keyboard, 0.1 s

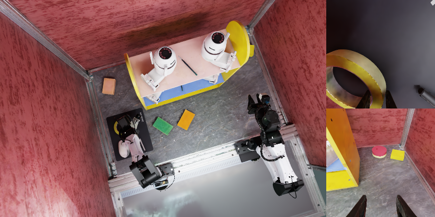R 493 1110 233, -13 35 93, 99 -1 14, 38. L -223 1302 56, -22 97 12, 85 25 -47, 17. Camera 1328, 0 99 15, 100 0 0

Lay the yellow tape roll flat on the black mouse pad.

L> x17
